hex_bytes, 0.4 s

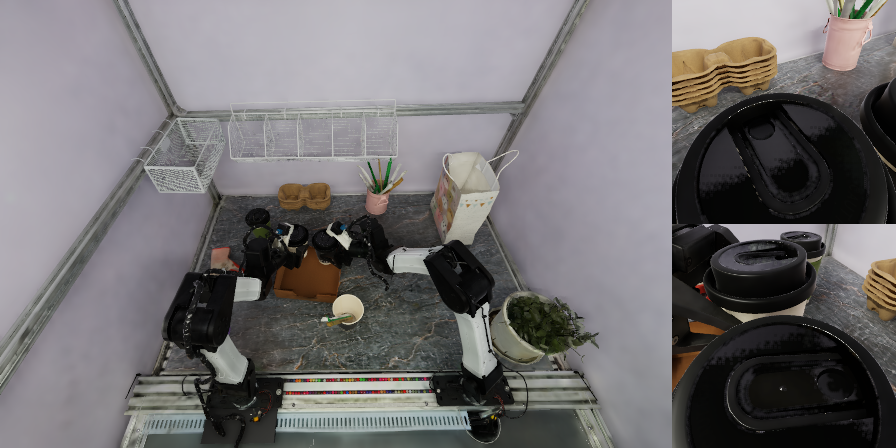R -39 770 526, -88 35 31, 34 1 94, 78. L -150 760 539, 45 33 83, 88 1 -48, 78. Camera 866, -1 77 63, 100 2 0

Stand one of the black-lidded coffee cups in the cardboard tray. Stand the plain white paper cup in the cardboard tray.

7597F482480A7C58172C673680E8287F57A47D92DC
